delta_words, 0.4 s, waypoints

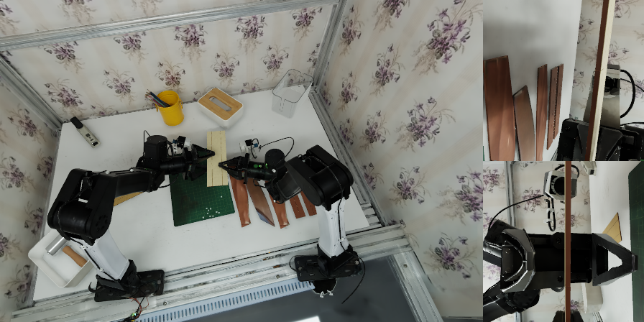R -74 751 422, -98 3 18, 2 100 -5, 2. L -122 765 447, 89 32 31, 29 -94 15, 77. Camera 877, -1 86 51, 100 1 0

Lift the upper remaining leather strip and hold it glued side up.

R right 3 up 13 away 1 tipaway 2 ccw 1 tipleft 1 close 2 L right 2 up 26 away 3 tipaway 8 ccw 1 tipright 17 close 12
